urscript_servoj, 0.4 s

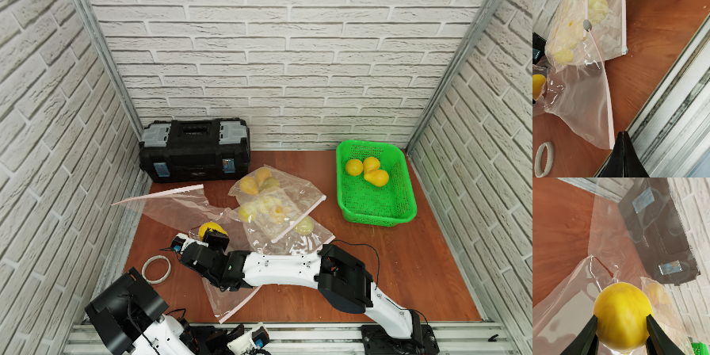R joints 76 134 106 -13 45 -24, 263 239 120, 82 33 -47, 57 -38 73, 43. L joints -130 83 35 -66 -48 -79, 17 134 72, 74 -27 -62, -64 -55 -53, 0. Camera -127 67 883, 63 -1 -78, -1 -100 0
servoj([1.3239, 2.3450, 1.8479, -0.2288, 0.7927, -0.4122]) # right
rq_move(134) # right
servoj([-2.2738, 1.4483, 0.6100, -1.1529, -0.8319, -1.3794]) # left
rq_move(255) # left

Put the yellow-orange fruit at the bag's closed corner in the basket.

servoj([1.3230, 2.2840, 1.8208, -0.2807, 0.7992, -0.3746]) # right
rq_move(148) # right
